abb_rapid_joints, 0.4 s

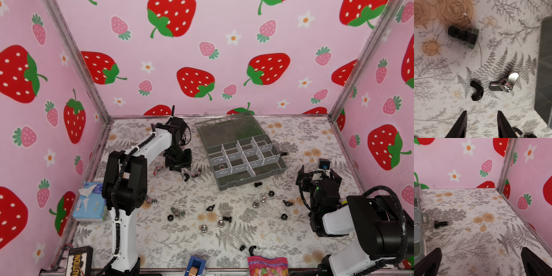R joints 1 91 12 66 17 -3, 359 -353 115, 93 -29 -22, -27 -96 12, 96. L joints -17 123 98 -59 11 -20, 404 152 66, 3 -21 -98, 5 -98 21, 37. Camera -124 46 900, 64 1 -77, 0 -100 -2
T_ROB_R: MoveAbsJ [0.6,91.4,11.9,66.3,16.9,-3.4], vmax, fine, tool0;
T_ROB_R: g_MoveTo 95.6;
T_ROB_L: MoveAbsJ [-16.9,123.3,97.5,-59.4,10.6,-19.9], vmax, fine, tool0;
T_ROB_L: g_MoveTo 37.1;

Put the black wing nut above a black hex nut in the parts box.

T_ROB_L: MoveAbsJ [-17.6,125.0,90.9,-51.0,10.5,-20.6], vmax, fine, tool0;
T_ROB_L: g_MoveTo 44.9;
